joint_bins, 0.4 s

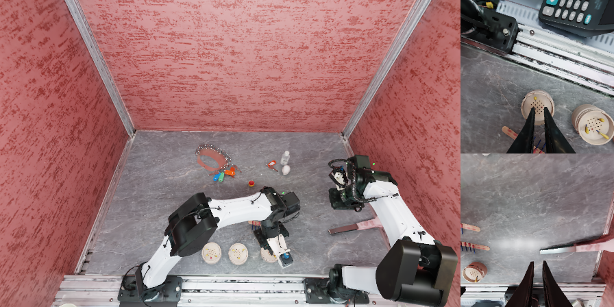R joints -8 76 59 -61 -3 -8, 255 -336 136, 21 0 -98, 0 -100 0, 13. L joints -65 124 98 -64 25 95, 109 -103 72, -38 -19 -90, -35 94 -5, 13. Camera -124 56 882, 63 -1 -77, 1 -100 1

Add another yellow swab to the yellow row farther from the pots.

128 128 128 128 128 128 38 128 128 127 129 128 129 38
